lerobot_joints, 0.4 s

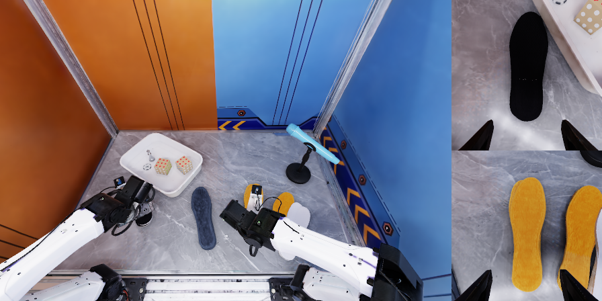R joints 55 71 46 -48 32 59, 212 -156 111, 58 -12 -81, -17 -98 2, 70. L joints -26 65 46 -52 -25 -52, 236 265 118, 44 26 -86, 51 -86 0, 76. Camera -61 -64 788, 65 0 -76, 0 -100 -1
{"right_j1.pos": 55.0, "right_j2.pos": 71.3, "right_j3.pos": 45.8, "right_j4.pos": -48.4, "right_j5.pos": 32.0, "right_j6.pos": 59.4, "right_grip.pos": 76, "left_j1.pos": -25.9, "left_j2.pos": 65.3, "left_j3.pos": 45.5, "left_j4.pos": -52.2, "left_j5.pos": -25.3, "left_j6.pos": -52.2, "left_grip.pos": 83}

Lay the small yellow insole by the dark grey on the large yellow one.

{"done": true}
